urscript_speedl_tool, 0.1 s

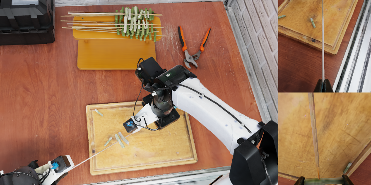R 134 772 259, 2 100 -2, -53 3 85, 46. L -132 767 88, 60 71 38, 53 0 -85, 1. Camera 872, 9 91 40, 99 -10 0

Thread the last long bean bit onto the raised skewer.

speedl(in_tool([0.001, 0.004, -0.004, -0.03, 0.00, 0.00]), a=5) # right
rq_move(133) # right
speedl(in_tool([0.000, 0.000, 0.000, 0.00, 0.00, 0.00]), a=5) # left
rq_move(255) # left
